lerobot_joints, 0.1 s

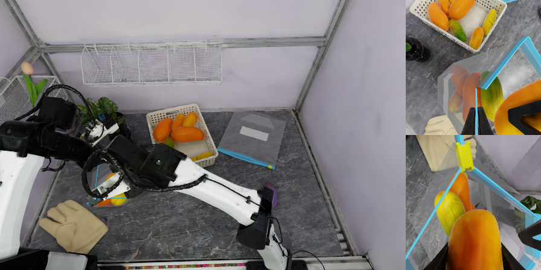R joints 68 116 132 -66 6 -64, 207 162 290, 33 56 -76, 65 44 62, 54. L joints -9 80 106 -90 17 28, 259 212 318, 35 -36 -87, -67 -75 5, 1. Camera -121 -60 875, 63 -1 -77, -3 -100 -1
{"right_j1.pos": 68.3, "right_j2.pos": 116.3, "right_j3.pos": 132.4, "right_j4.pos": -66.4, "right_j5.pos": 5.8, "right_j6.pos": -64.3, "right_grip.pos": 60, "left_j1.pos": -9.2, "left_j2.pos": 80.2, "left_j3.pos": 105.7, "left_j4.pos": -90.0, "left_j5.pos": 16.7, "left_j6.pos": 27.8, "left_grip.pos": 2}

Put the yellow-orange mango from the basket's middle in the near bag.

{"right_j1.pos": 66.4, "right_j2.pos": 122.0, "right_j3.pos": 135.8, "right_j4.pos": -62.3, "right_j5.pos": 6.3, "right_j6.pos": -66.0, "right_grip.pos": 55, "left_j1.pos": -9.2, "left_j2.pos": 80.2, "left_j3.pos": 105.7, "left_j4.pos": -90.0, "left_j5.pos": 16.7, "left_j6.pos": 27.8, "left_grip.pos": 0}
